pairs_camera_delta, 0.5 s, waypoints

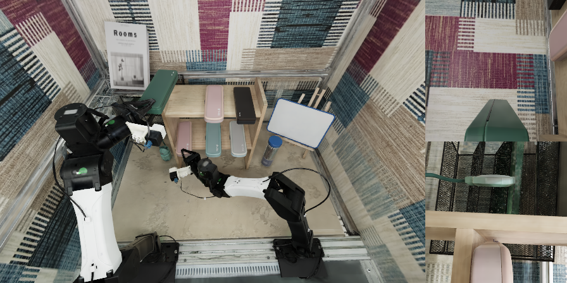R -130 53 815, -63 -57 53, -7 -64 -77, 19. L -171 -99 508, 62 -61 49, 1 63 77, 26. Camera 904, -1 -62 -79

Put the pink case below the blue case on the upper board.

R: position x=+1 y=-7 z=-9 rotation rx=+0.6 ry=-1.4 rz=+1.0 grip=-19 | L: position x=+0 y=+0 z=+0 grip=-26
